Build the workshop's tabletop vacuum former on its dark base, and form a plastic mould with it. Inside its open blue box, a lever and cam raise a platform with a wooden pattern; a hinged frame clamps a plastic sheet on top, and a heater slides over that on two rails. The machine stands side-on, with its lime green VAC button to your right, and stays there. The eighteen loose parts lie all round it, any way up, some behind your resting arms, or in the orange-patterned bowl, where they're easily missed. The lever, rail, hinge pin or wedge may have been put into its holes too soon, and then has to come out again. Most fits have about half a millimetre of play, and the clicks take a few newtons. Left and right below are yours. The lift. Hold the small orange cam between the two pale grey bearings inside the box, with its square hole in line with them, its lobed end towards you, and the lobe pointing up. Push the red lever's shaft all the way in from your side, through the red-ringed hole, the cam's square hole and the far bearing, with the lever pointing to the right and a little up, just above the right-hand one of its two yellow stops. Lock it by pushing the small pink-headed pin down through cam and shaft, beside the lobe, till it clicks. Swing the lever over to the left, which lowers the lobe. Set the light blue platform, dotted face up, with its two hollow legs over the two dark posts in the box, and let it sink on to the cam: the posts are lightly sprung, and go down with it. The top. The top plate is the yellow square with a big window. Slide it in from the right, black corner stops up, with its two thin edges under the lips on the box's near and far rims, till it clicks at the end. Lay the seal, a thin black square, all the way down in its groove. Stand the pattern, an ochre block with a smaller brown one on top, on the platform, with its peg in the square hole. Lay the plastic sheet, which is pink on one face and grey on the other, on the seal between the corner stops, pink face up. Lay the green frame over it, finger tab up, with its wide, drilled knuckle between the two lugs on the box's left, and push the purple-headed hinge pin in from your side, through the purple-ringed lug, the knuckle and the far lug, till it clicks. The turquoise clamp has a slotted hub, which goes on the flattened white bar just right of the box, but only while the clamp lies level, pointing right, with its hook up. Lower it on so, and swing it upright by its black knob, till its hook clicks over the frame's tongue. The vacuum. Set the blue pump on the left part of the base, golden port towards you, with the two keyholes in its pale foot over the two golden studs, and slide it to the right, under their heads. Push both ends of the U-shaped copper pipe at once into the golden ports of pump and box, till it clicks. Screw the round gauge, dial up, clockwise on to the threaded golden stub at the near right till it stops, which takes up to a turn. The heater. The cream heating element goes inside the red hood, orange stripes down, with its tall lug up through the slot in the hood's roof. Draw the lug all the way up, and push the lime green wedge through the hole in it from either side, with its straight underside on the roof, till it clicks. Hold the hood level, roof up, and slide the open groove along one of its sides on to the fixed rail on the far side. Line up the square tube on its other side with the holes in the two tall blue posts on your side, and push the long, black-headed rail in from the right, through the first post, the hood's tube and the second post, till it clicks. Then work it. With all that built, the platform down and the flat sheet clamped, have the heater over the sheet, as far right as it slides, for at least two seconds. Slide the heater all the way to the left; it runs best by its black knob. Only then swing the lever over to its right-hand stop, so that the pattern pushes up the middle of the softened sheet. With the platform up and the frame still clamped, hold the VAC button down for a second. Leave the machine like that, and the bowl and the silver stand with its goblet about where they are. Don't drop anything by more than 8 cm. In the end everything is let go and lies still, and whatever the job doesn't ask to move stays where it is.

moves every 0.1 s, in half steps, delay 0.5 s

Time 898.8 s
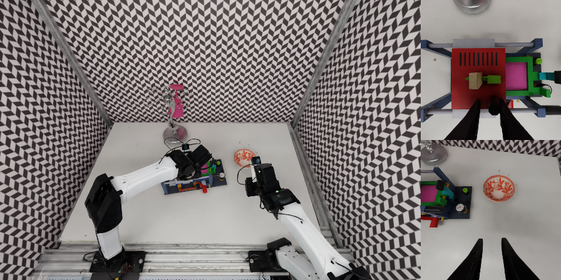C551 R544687349496576565599496512032 L477689359491589545599502515030

L477506499
L477506500
L479506499
L483508500
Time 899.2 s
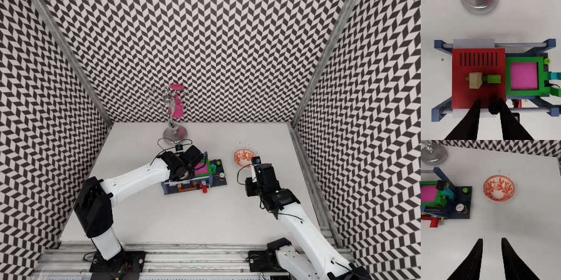C551 R544687349496576565599496512032 L471689358491589545599502515030

L481508500
L481508500
L485506499
L491506501
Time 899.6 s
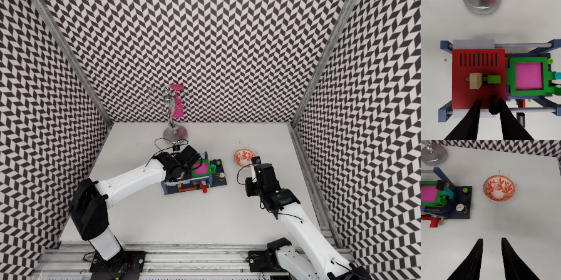C551 R544687349496576565599496512032 L468688358492589545599501515030

L494506500
L494506500
L492506499
L494506500
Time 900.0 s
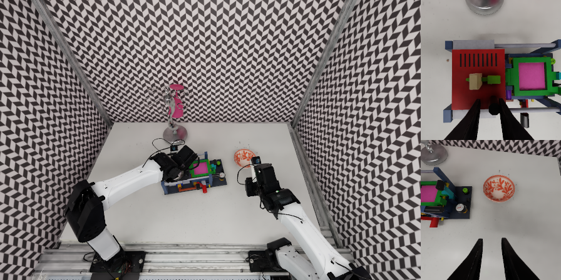C551 R544687349496576565599496512032 L466688358492589546599501515030

L494506500
L494506500
L494506500
L494504500
L494502500
L494502500
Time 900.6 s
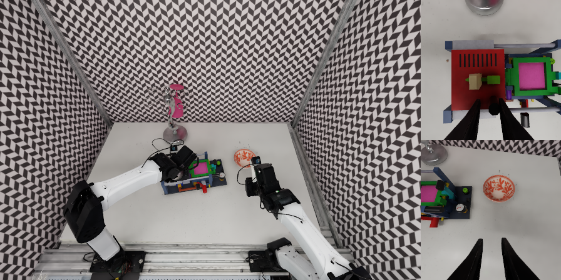C551 R544687349496576565599496512032 L466689358493589546599500514030

L496502501
L496502501
L496500501
L496500501
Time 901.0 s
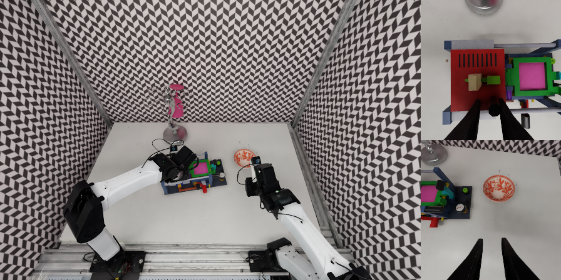C551 R544687349496576565599496512032 L466689358493589546599500514030

L496500501
L496500501
L496500501
L496500501
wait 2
R475500504497500501500 L504500501
R452500511493500502500 L511500499
R426500513493502502500 L513500500
R420500513493506502500 L516500501
R429502510496510501500 L518500502
R432502506498512499500 L520488496
R432504502498514499500 L520476490
R426504500500512500500 L520466484
R427506496501512498500 L503456480
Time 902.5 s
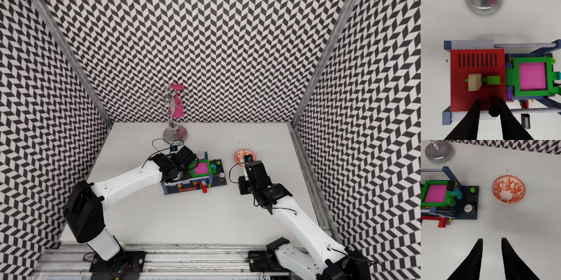C551 R534688350493578562599497516032 L466689358493589546599500514030

R429506491503512499500 L490448473
R428506488505512498500 L477440469
R430508482505512498500 L450434460
R431510479507512498500 L427440454
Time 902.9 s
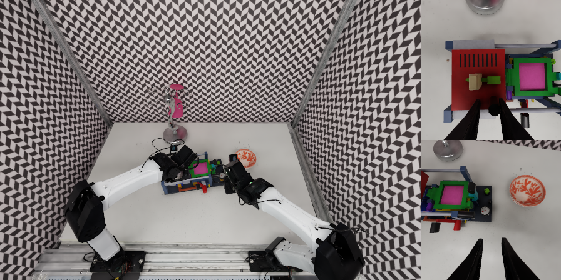C551 R520688351492580560599497516032 L466688358492589545599501515030

R434510475507512498500 L416452456
R461508485505512498500 L453478471
R468506487507510498500 L470490475496508499500
R475508487508510496500 L480496478497508497500
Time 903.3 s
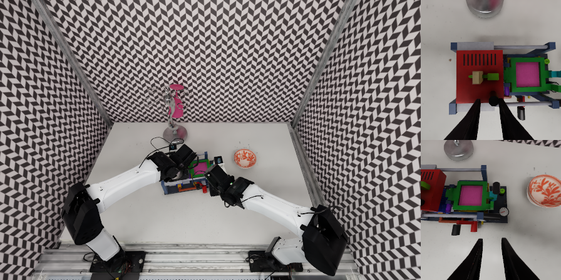C551 R506690349492580560599497516032 L465683356493588546599500515030

R470508483508508496500 L478492478498508495500
R470508483506506496500 L486486480501508492500
R484506490506506496500 L501488485501510490500
R496508499506506496500 L506494487499510491500
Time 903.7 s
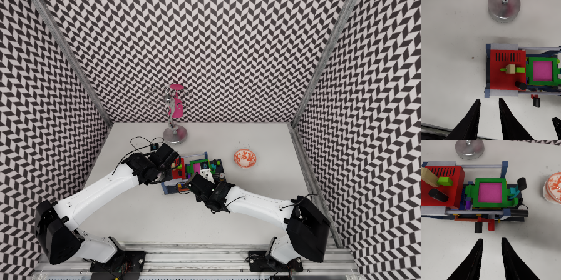C551 R494691345492579561599498515032 L450676350489588546598503518030

R501512504506506496500 L512498489499510491500
R501516509504506495500 L514498490499508489500
R499516510504504495500 L514496490499508489500
R499516510505504498500 L513494492500508487500
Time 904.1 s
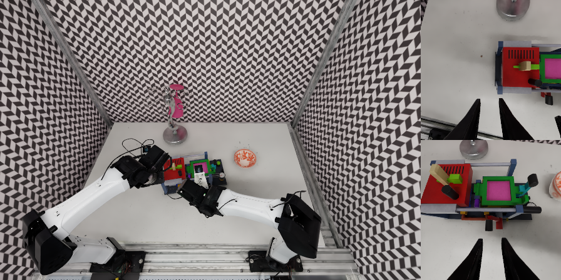C551 R488692342492578563599498514032 L442675347486588545598506519030

R498512512505504498500 L513494492500508487500
R498510512505504498500 L517496493500508487500
R503512510504504495500 L525496496500508487500
R504508508505502498500 L530498500499508489500
